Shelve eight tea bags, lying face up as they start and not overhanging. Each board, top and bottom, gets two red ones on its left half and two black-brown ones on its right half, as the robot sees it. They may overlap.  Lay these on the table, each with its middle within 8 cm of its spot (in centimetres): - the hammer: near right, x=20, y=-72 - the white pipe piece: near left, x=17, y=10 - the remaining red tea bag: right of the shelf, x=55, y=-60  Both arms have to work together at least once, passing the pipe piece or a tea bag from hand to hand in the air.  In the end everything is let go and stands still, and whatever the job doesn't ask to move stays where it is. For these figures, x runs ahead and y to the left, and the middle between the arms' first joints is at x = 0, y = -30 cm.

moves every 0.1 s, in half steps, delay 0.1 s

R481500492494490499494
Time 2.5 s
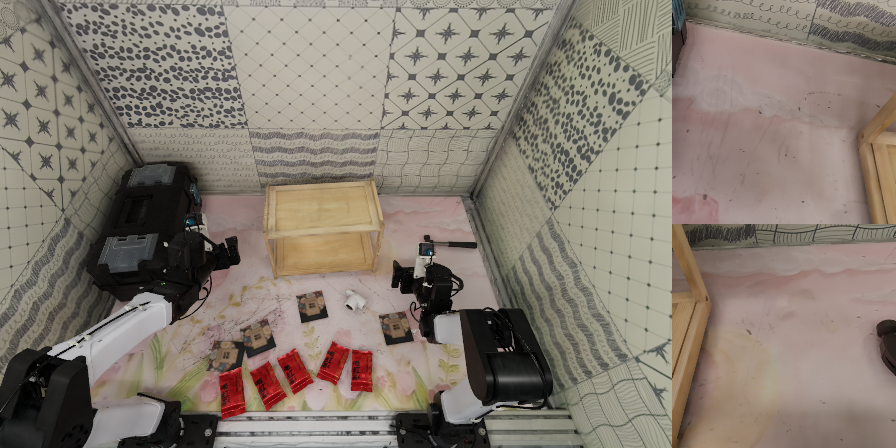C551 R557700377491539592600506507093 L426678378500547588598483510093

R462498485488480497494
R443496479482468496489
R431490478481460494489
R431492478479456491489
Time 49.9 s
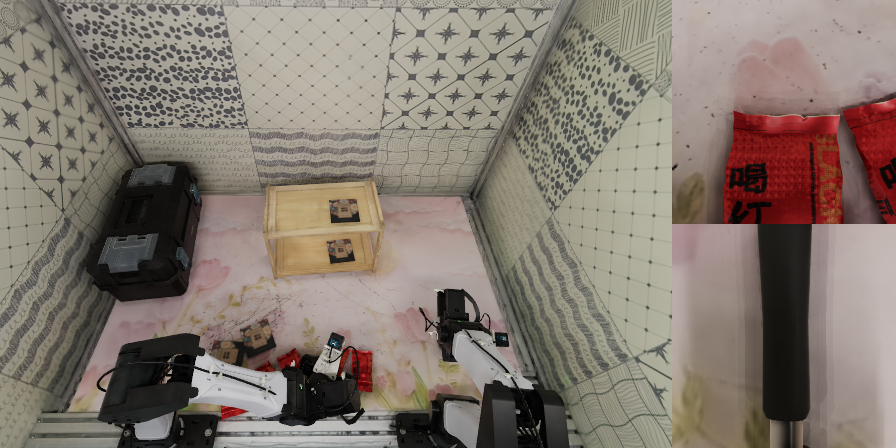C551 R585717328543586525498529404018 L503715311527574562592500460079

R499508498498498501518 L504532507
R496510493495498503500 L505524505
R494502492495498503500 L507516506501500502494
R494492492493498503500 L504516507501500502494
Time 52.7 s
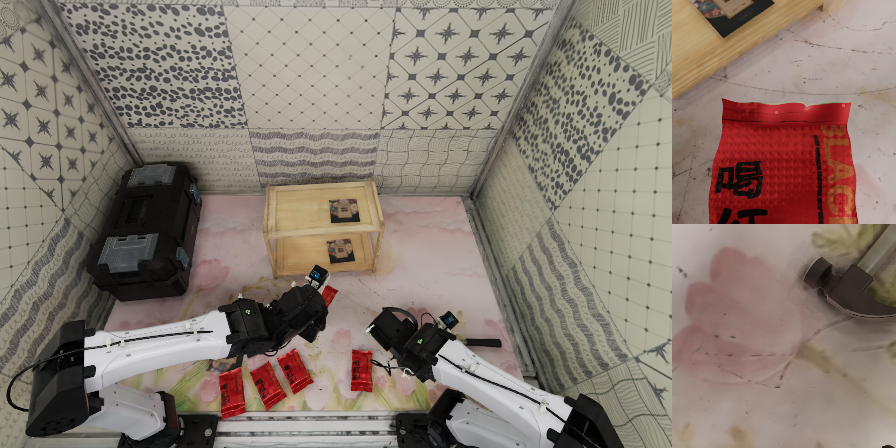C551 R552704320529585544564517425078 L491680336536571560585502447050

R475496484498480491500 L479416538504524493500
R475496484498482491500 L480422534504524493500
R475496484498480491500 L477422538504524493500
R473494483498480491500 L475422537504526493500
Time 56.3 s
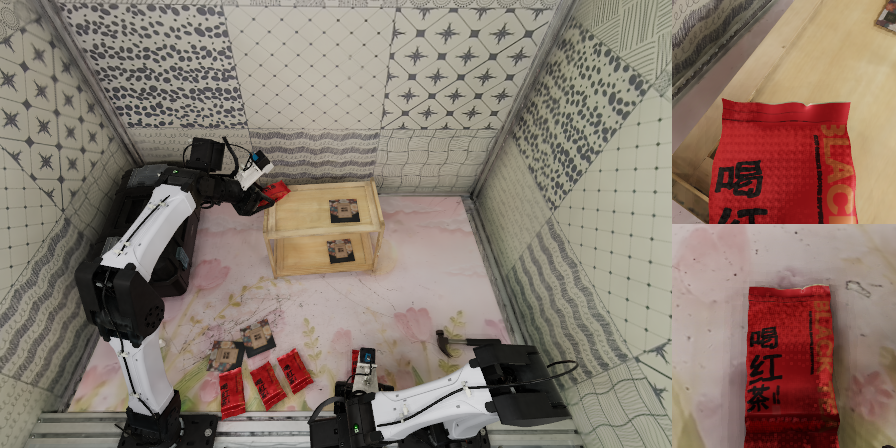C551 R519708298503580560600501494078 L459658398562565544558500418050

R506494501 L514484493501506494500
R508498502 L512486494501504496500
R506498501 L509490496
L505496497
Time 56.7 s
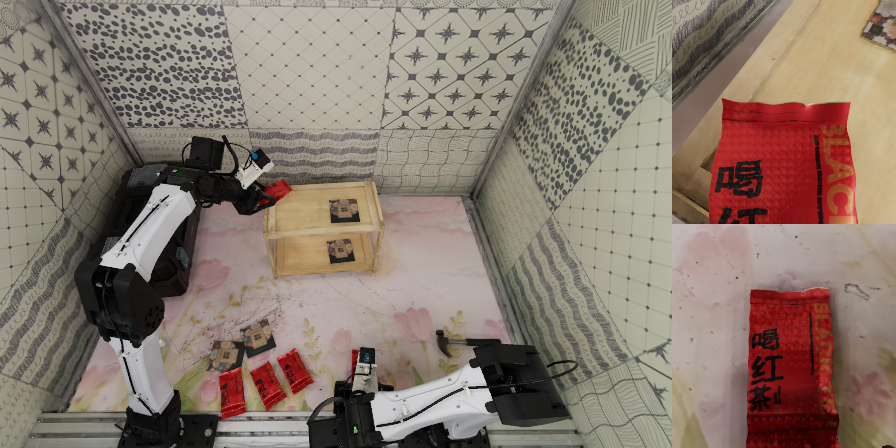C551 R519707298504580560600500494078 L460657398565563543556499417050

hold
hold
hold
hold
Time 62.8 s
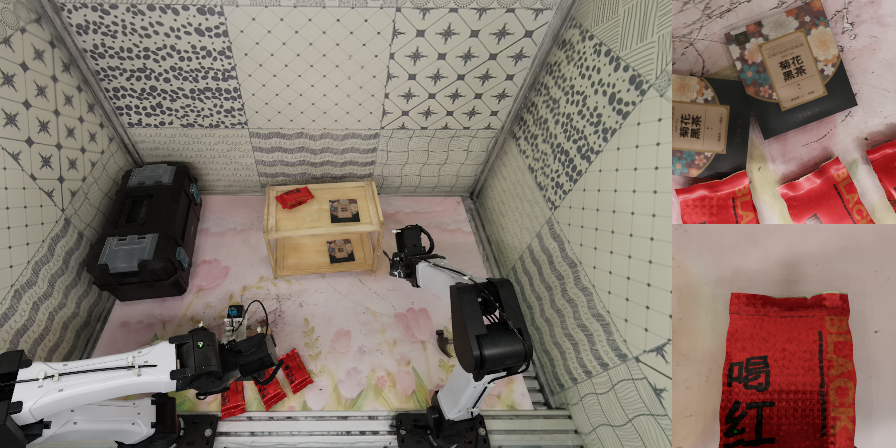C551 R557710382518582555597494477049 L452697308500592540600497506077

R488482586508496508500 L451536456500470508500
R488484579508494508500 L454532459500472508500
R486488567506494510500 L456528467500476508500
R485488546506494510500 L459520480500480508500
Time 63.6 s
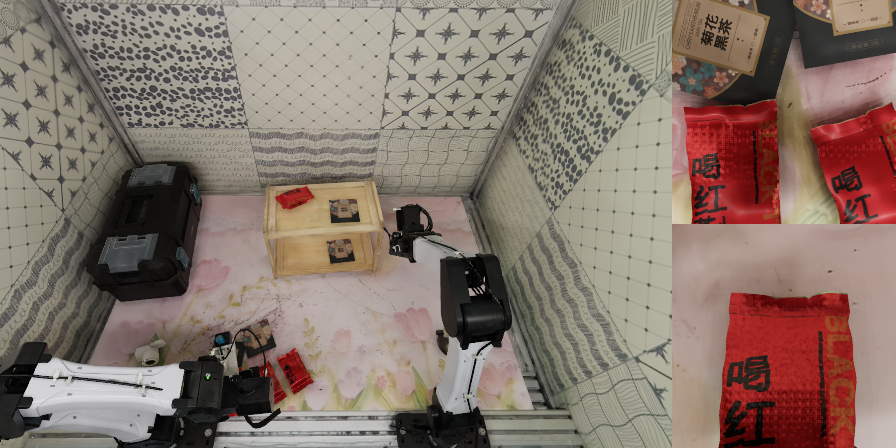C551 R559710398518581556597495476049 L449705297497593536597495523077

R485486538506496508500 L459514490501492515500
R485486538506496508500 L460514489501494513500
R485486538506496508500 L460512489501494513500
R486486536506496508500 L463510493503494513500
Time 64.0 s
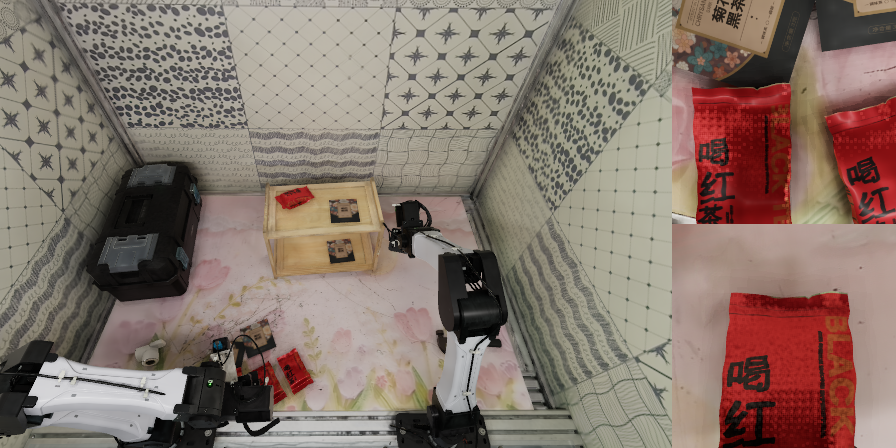C551 R558710401518581555597495475049 L448707294495594535596495526077

R487486528506496508500 L464506498503494513500
R486486524506496508500 L463506502503496513500
R487486522506496508500 L462504504503498513500
R485486521506494508500 L464504506505500514500
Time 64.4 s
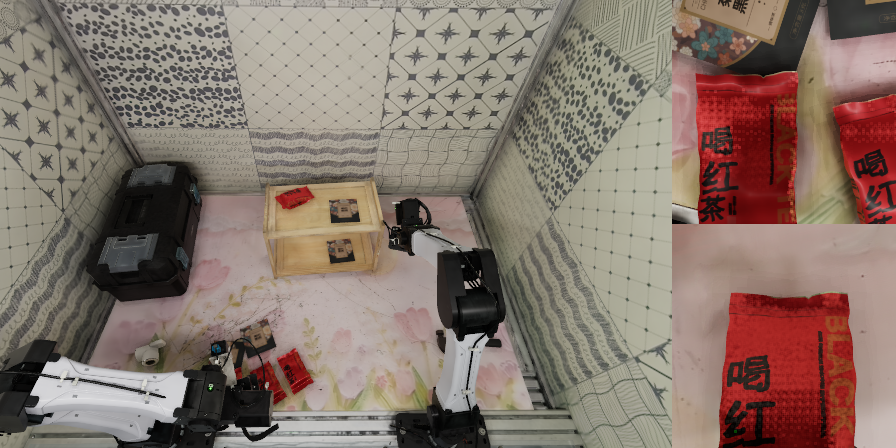C551 R559710402519581555597495475049 L448707293495594534596495528077

R484484523508494508500 L464502506505500514500
R487486520506496508500 L466502506505500514500
R491490514505498505500 L470500505504500511500
R493494511505498505500 L478498505504500507500
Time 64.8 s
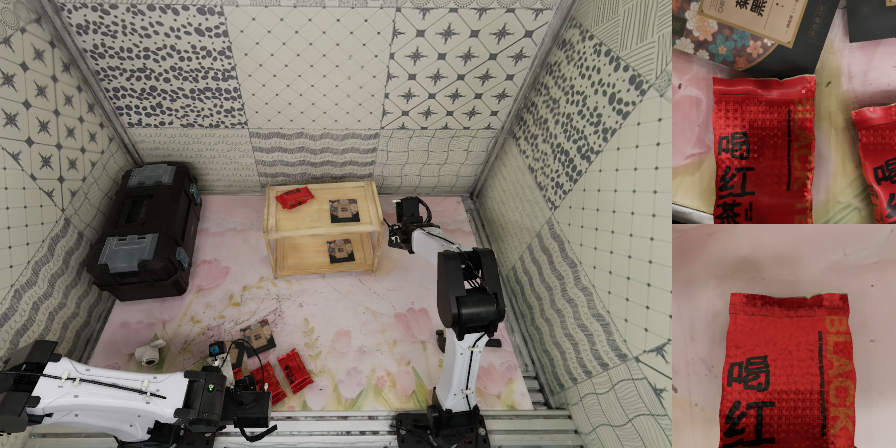C551 R557708404516581557597497477049 L446708293492594534596498528077

R497498505 L488496506505500505500
L494498507
L499498504
hold
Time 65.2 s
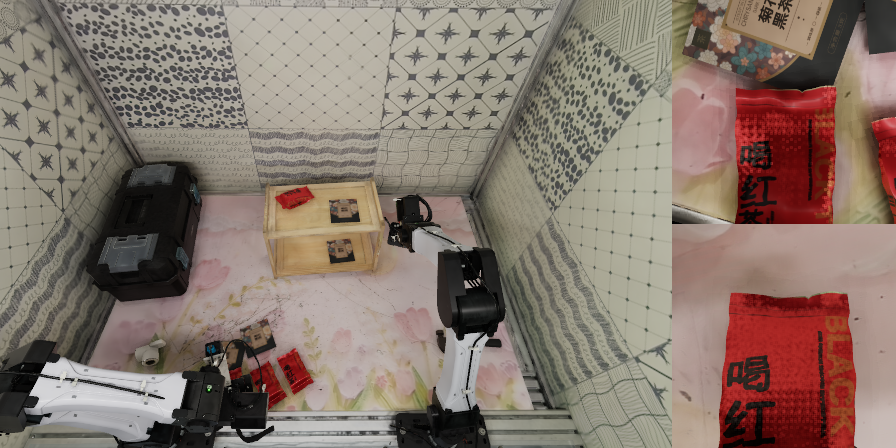C551 R557708405514580558597500477049 L444708293489593535596500528077

R501502496
R501504496
R501504496
R501504496
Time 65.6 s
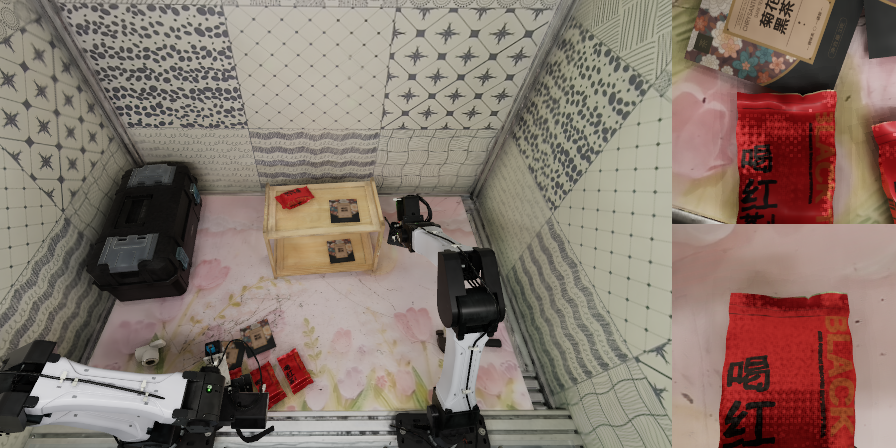C551 R557707406514580559597500477049 L443708294489593536596501528077

R501504496
R501504496
R501504496
R501502496
hold
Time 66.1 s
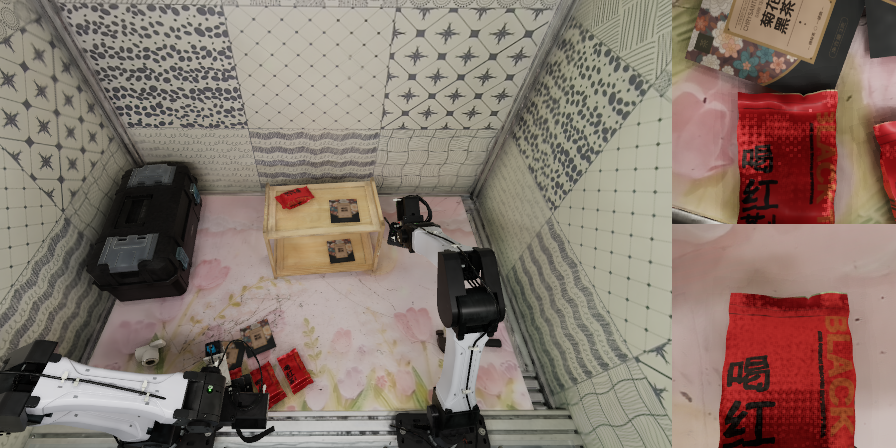C551 R557708405514580558597500477049 L443708294488593536596501528077

hold
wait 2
R503518513 L497512520499498498500
R506538528 L493526537
R507552532 L493538539
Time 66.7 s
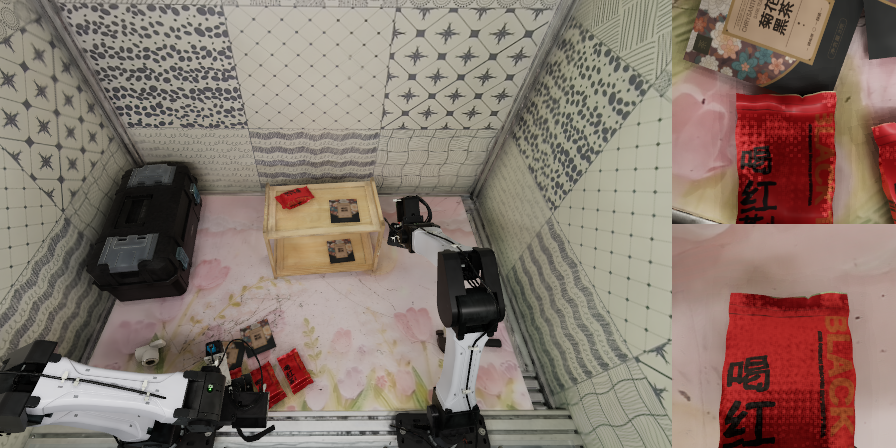C551 R557709405514580558597500477049 L443708295488593536596501530077

R506550534 L496544528
R503524531 L505538515501508496500
R499504533510498500500 L508534510501506496500
R496494526508498500500 L506530508
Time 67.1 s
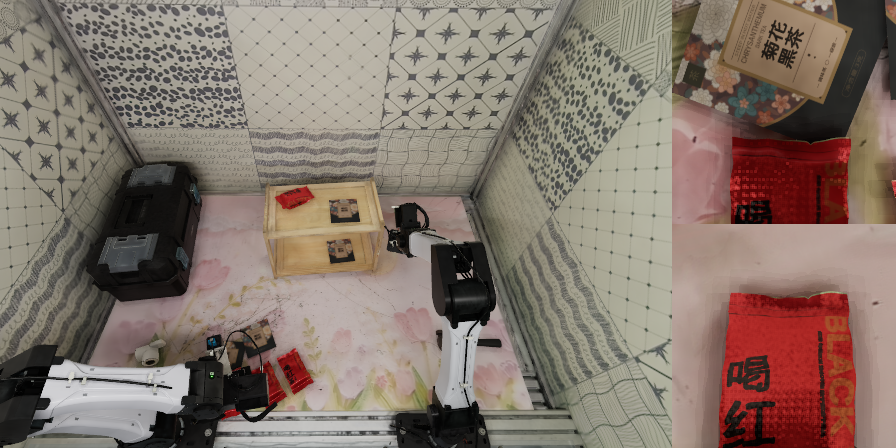C551 R558719407515582555597498476049 L442714299487593535595501531077

R497494522506498499500 L505530505
R498494518504498499516 L503530505
R498494516504498499516 L501530504
R498484516504498501510 L499522504
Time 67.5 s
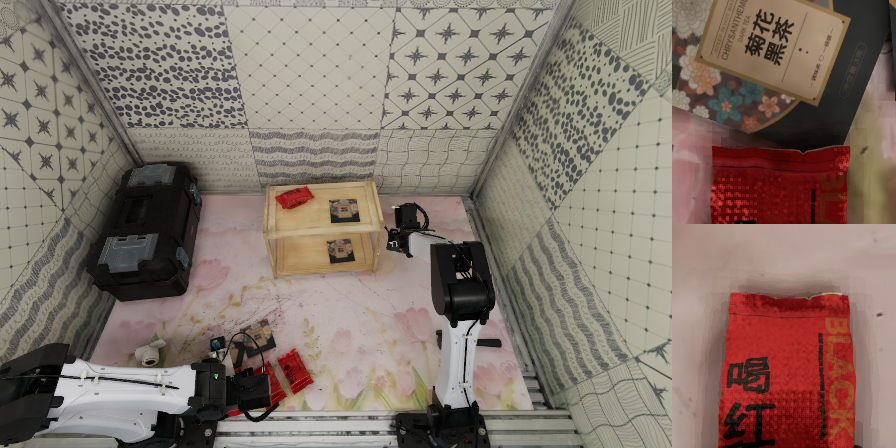C551 R558719408515581556597499476058 L442717299488593535595501530077

R496474516 L499516504
R496460509 L499510504502502499494
R498452501 L497510503502502500494
R495430485 L495510503502500500489
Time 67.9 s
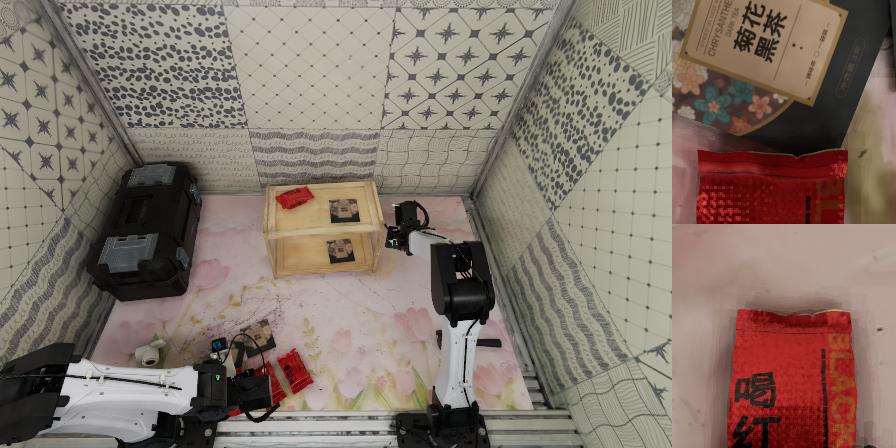C551 R558718409515581557597499477064 L443719299489593535595500530074

R494404474504496499500 L493510503501500502489
R492406482506496499500 L493506503500500502489
R491420459508492500507 L498504501500502500489
R493450433504488499507 L500502502500500500489
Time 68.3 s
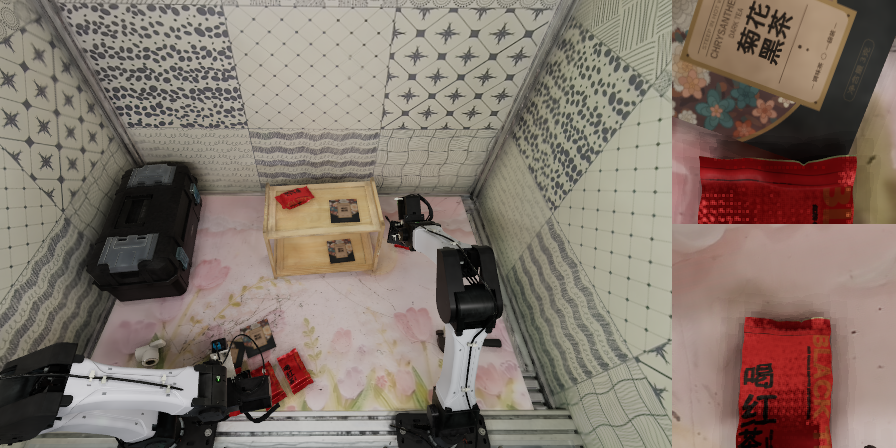C551 R558708407514579559597500477065 L442720299488593535595501530058

R494470431500488498500 L500502500500500500489
R489468434506486499500 L500500500500500500489
R484468437512486501500 L500500500500500500489
R484476437510486500500 L500500500500500500494
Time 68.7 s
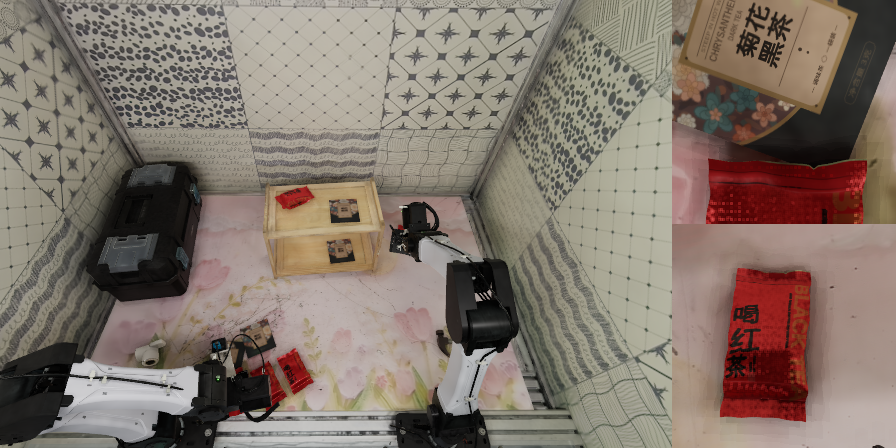C551 R559705396513580559598498481070 L442720299489593535596501529050

R480476438512484501500 L500482500500500500494
R475478439516482502500 L500464500500500500494
R476484443514484501500 L500458500500500500504
R471482446514482501500 L506438512
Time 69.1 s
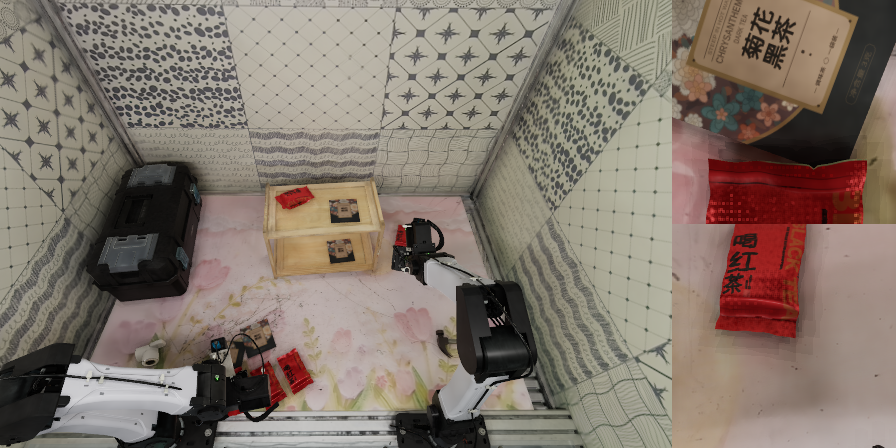C551 R558706383510579560599498486070 L442718300489593535596500529050

R466480453516482502500 L504424519
R463484446514482503500 L504416526
R459484447514482503500 L504416534
R458486451514484503500 L503422540499504506500
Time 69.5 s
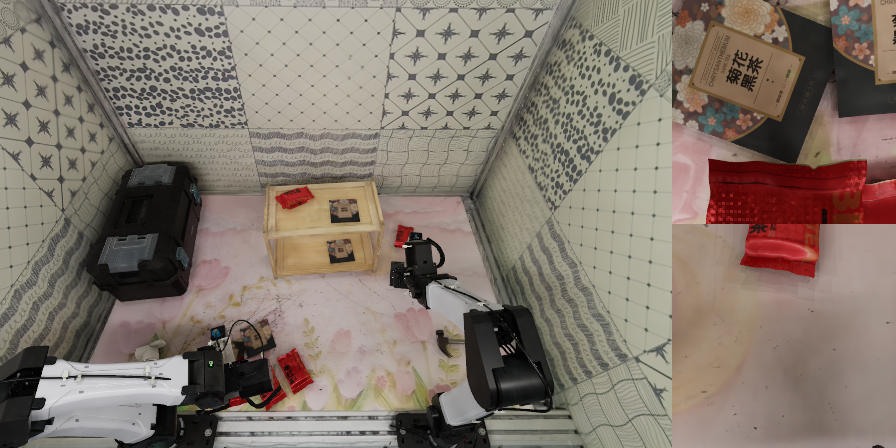C551 R555706373506577564600498493070 L445708303491593536595497531050

R456488451514484503500 L506424546498504508500
R467488464512488503500 L504442534498506508500
R469486466512490503500 L508446537496508507500
R465486463512490501500 L509444541496508507500
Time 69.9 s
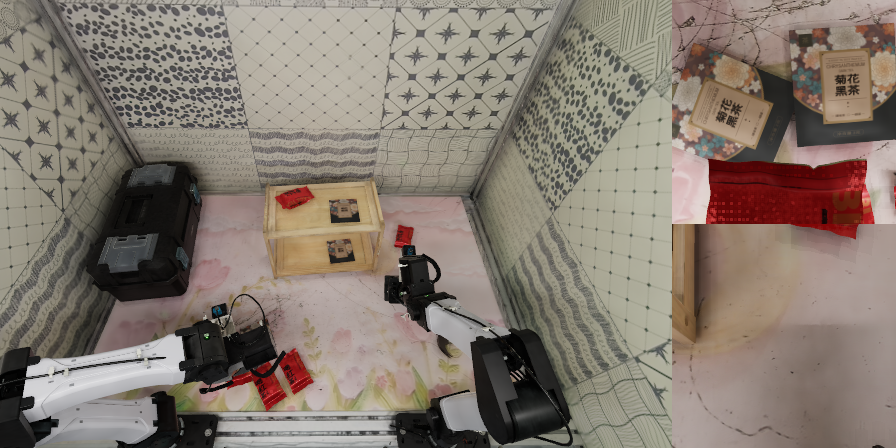C551 R549707364500575567600499501070 L447697311490593536595498532050

R460490452512488501500 L517432551497506503500
R470490462512492503500 L516446539498506501500
R472490463512494503500 L516448537499516504500
R467492457512494503500 L517448541501526506500
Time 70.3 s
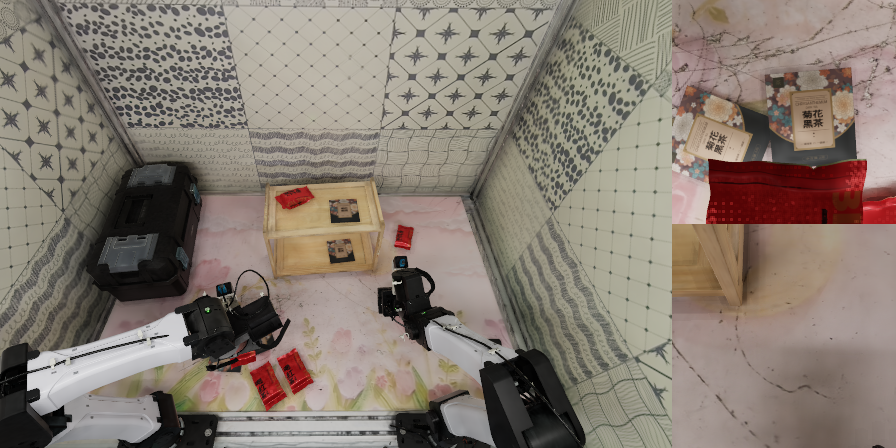C551 R544707357495572569600499509070 L450688319490592537595498531050

R458492449512490503500 L523438551503532505500
R456494442512490503500 L528434558507538504500
R454494440513490505500 L527434560507544504500
R462496450511494505500 L524446549507540504500
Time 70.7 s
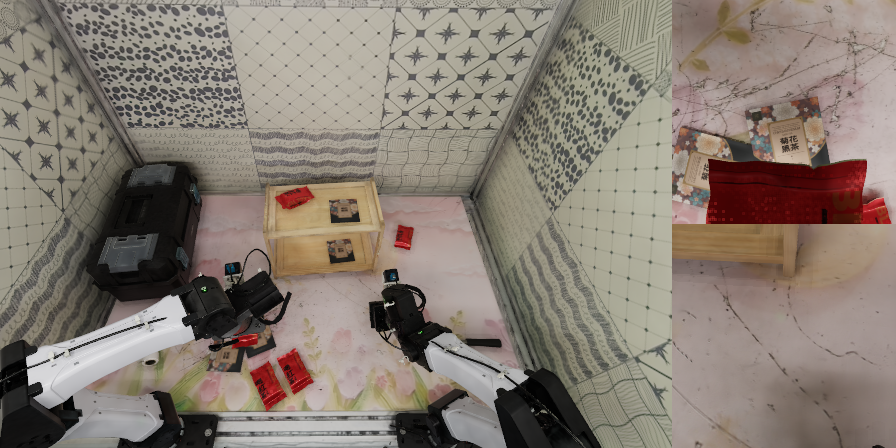C551 R536707348488569571598498518070 L453680327493591541598500518050

R462496450511496505500 L526448549508542502500
R460494450511496505500 L533448551509544498500
R466496453509496504500 L534452549509540496500
R468496453511498505500 L539448552510542494500
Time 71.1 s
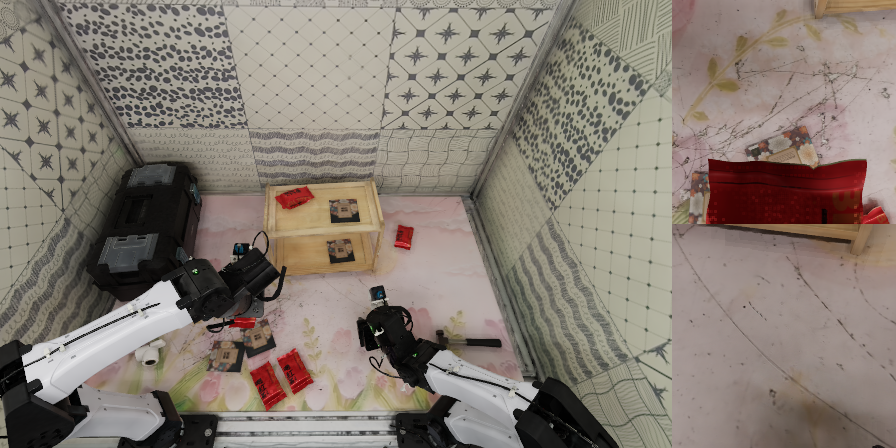C551 R527707338480566572596499527070 L454673335497589545600503501050

R465500449509498504500 L541448553510546492500
R468500452507498504500 L540450550511540490500
R470498454509500504500 L541450553511544488500
R468502452509500504500 L545448556511546488500
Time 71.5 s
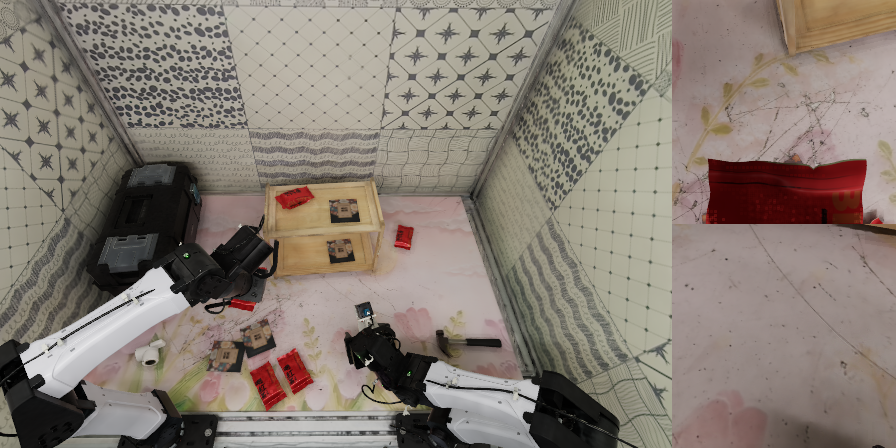C551 R519707330473563573594499535070 L456667342504588548599504484050

R472504454508500502500 L543450553511542488500
R471502456509502504500 L546450558513544487500
R465496457511502507500 L546448560514548485500
R464492461511502507500 L542452557514544485500
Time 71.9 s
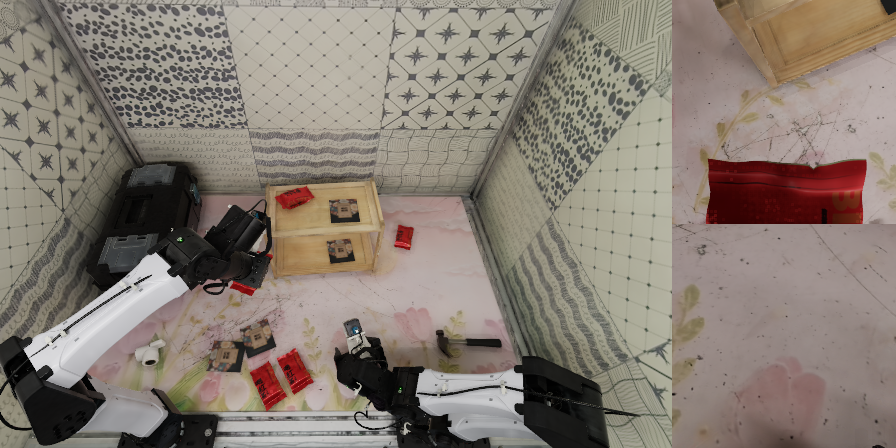C551 R512710320469562572591497541070 L458662350513587548594504467050

R455484463510502511500 L543452563514546483500
R446476461511502515500 L544454568514550483500
R451478464511500513500 L543456563514544483500
R449482462509500512500 L539464569517546481500
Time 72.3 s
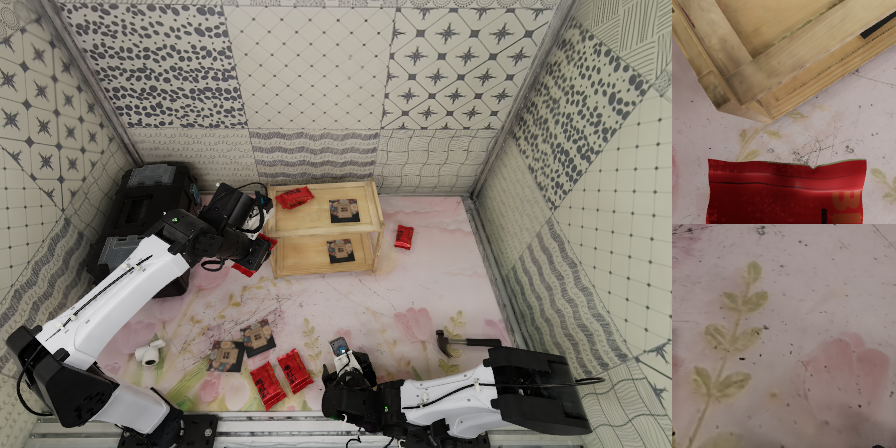C551 R504711312464560572588496547070 L459659359523585547587503451050

R448482459509500512500 L538470573517550479500
R449482462509500512500 L537472568515546479500
R453482464509500512500 L542474574517546479500
R462484471508502510500 L551472565517546479500
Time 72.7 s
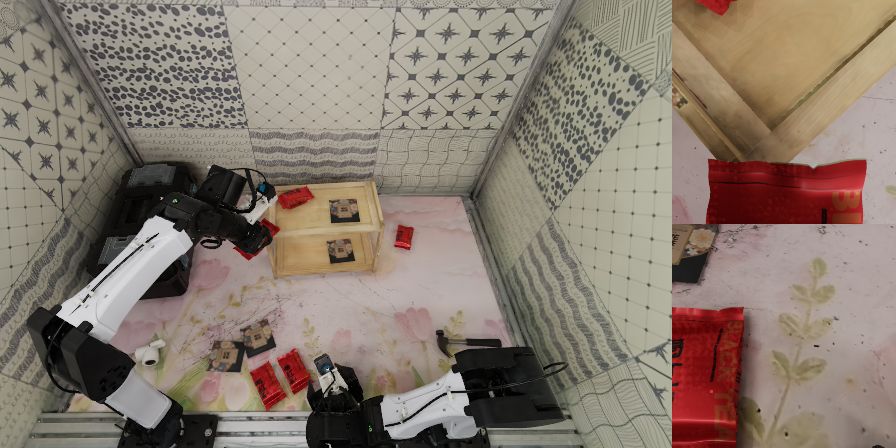C551 R496711304459557571586497551070 L459660369534583544578501438050

R463484473508502510500 L553470562517544479500
R468484478506502508500 L549470553515536479500
R479486485507502506500 L546470541515530481500
R484486488507502506500 L546468533512526482500
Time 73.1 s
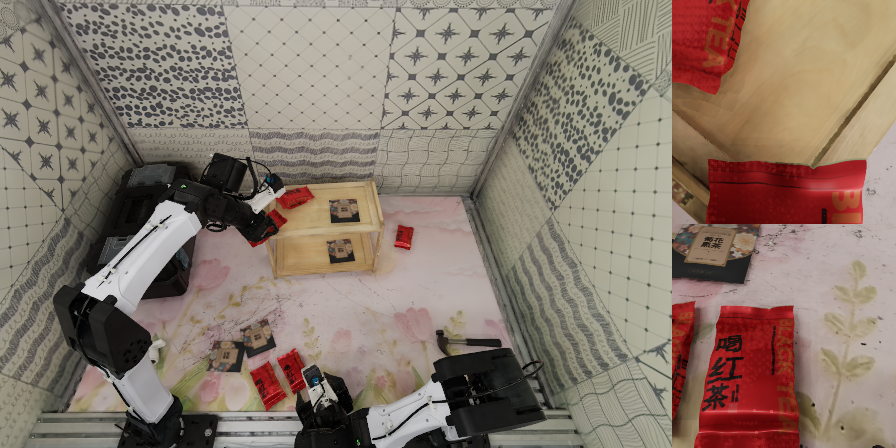C551 R490711299456555571585499553070 L463661378543581539567500426050

R490488489507502504500 L547468529512522482500
R490488491505502503500 L542470524512520484500
R489488493505504503500 L539474519509518486500
R491488494505504503500 L538474521508516485500
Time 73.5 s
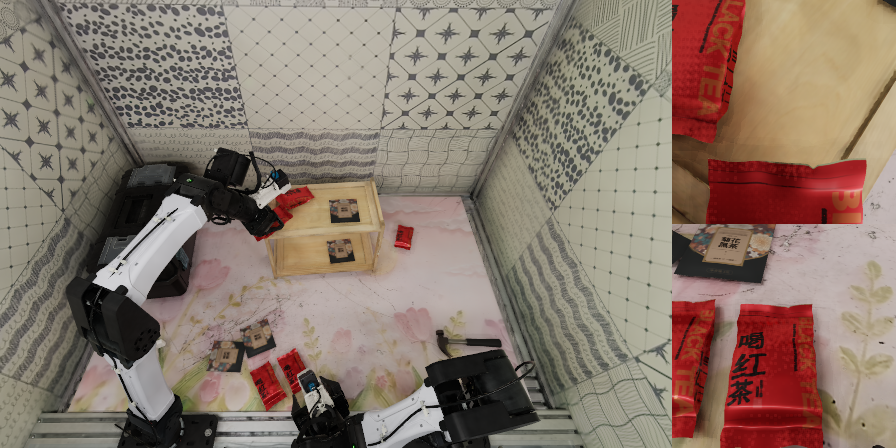C551 R488710297455554571584499554070 L466660381548579538562500421050

R493490494506502501500 L538472521508516483500
R497490495506502501500 L535476516506514485500
R499490498506502501500 L531478509505512487500
R498488500506502501500 L525478506505510487500
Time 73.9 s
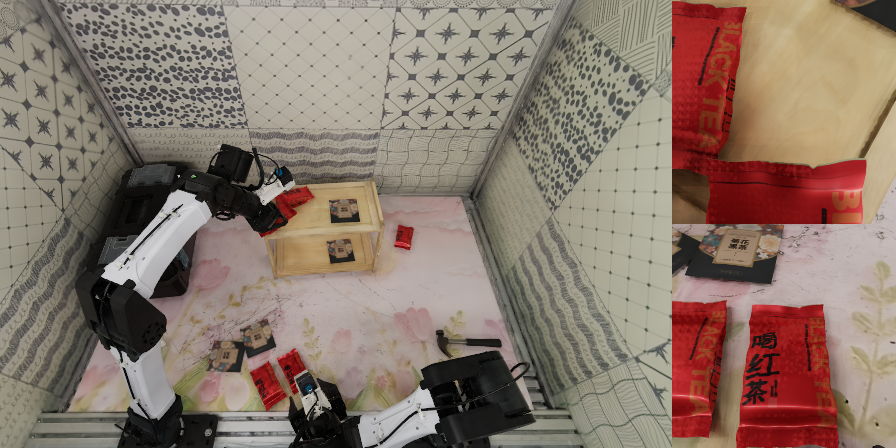C551 R486710296454554571584500554070 L468660384550578537559500419050

R500488500506502501500 L524476504505510487500
R500488502506504501500 L524476504505508487500
R500488502506504501500 L524476504505508487500
R500488502506504501500 L519480505505506489500
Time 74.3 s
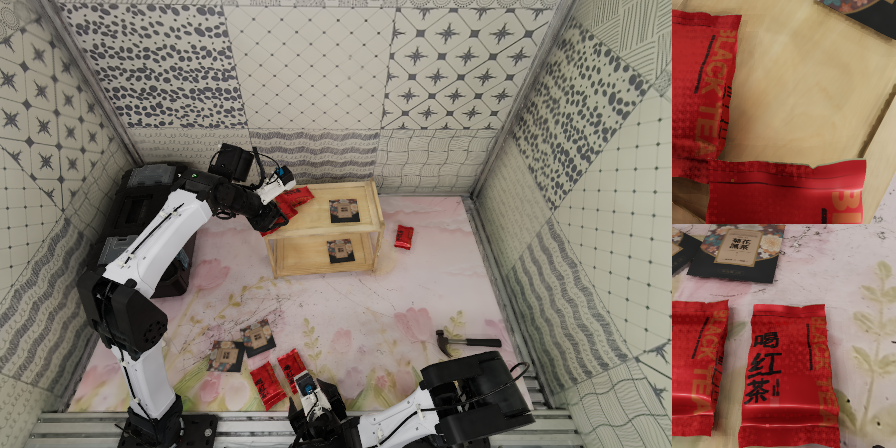C551 R486710296454553571584500554070 L469659383552577536557500418050

R502492500 L513484507504504491500
R504496501 L509492506503502495500
R504498501 L505496505
L501498502
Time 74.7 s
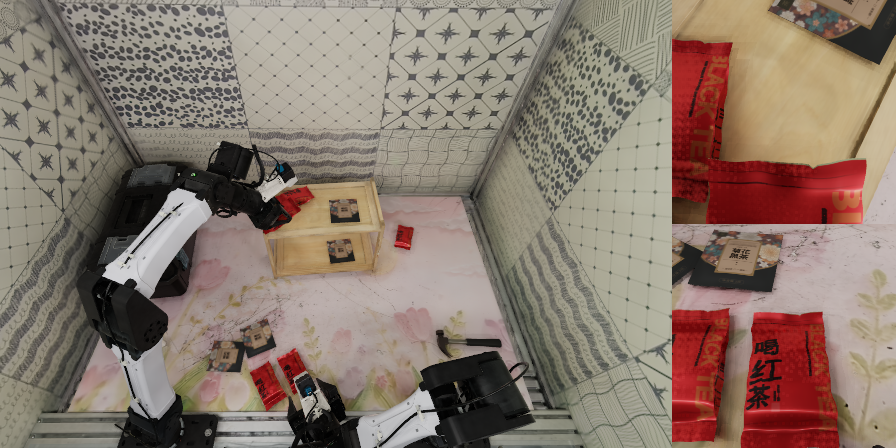C551 R486709296455551573585499553070 L471657384556574536555498417050

L500500502
hold
hold
R485508521
R472516543
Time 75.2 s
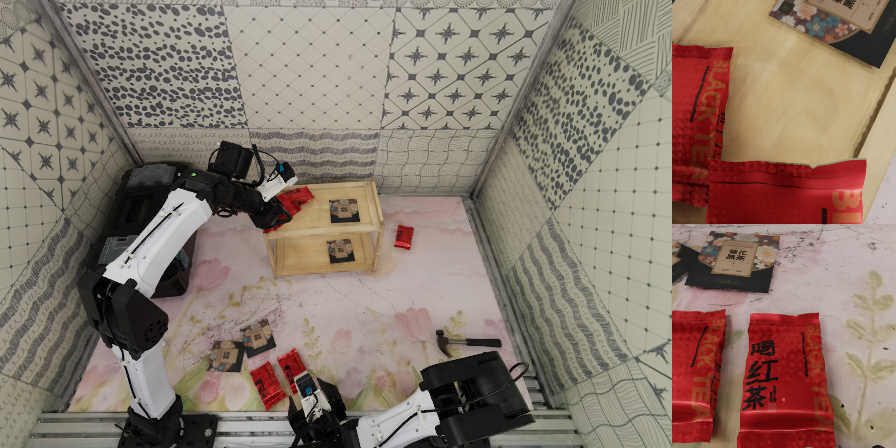C551 R486709296455551573585499553070 L471657384557574536555499417050

R469526546
R469532536
R476530513496492501500
R485530501496490501500
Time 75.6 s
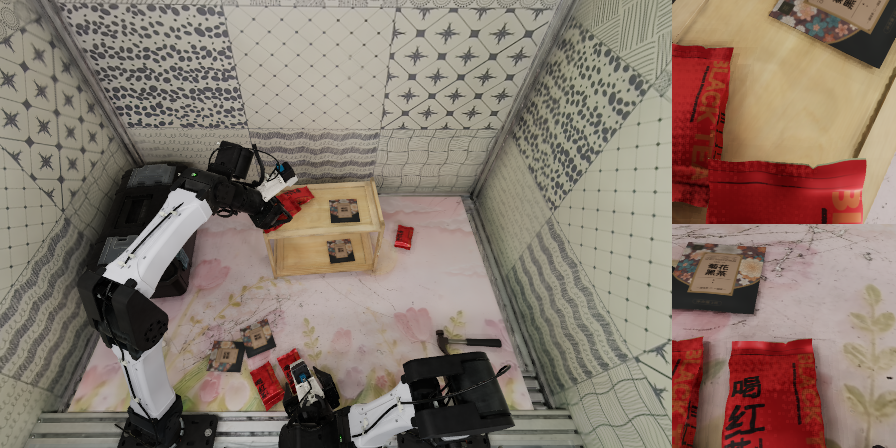C551 R483712303458550576587497549070 L471657384557574536555499417050

R492528498496492501500
R499530498496494501500
R500532498496494501500
R502532499496496499500
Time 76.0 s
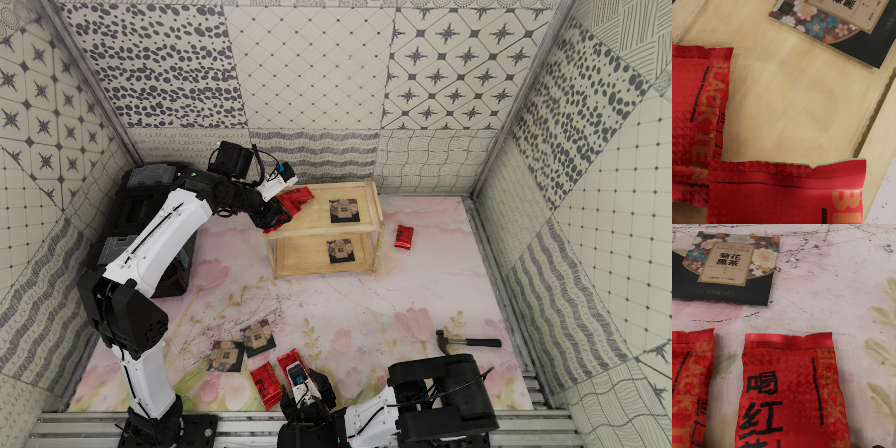C551 R481716303456550575586498551070 L471657384557574536555499417050

R502526499496496499500
R502518500496496499500
R502512500496496501494
R504512501496496499494
